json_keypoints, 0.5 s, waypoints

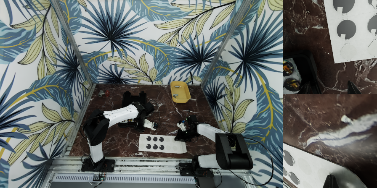R 185 -211 14, 2 50 -86, -2 -86 -50, 0. L 226 41 83, -1 -8 -100, -98 20 -1, 49. Camera -145 32 870, 66 2 -75, 4 -100 1
{"right": {"points": [183.1, -271.2, 117.6, 185.4, -202.4, 18.8, 185.1, -219.7, 8.8]}, "left": {"points": [226.4, 51.0, 202.6, 192.1, 48.5, 82.5, 259.4, 34.4, 83.3]}}

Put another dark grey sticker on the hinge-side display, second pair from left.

{"right": {"points": [178.2, -272.7, 111.1, 177.7, -207.5, 9.9, 177.0, -225.1, 0.5]}, "left": {"points": [188.2, 0.9, 148.9, 149.8, -9.1, 30.5, 217.4, -22.7, 29.8]}}
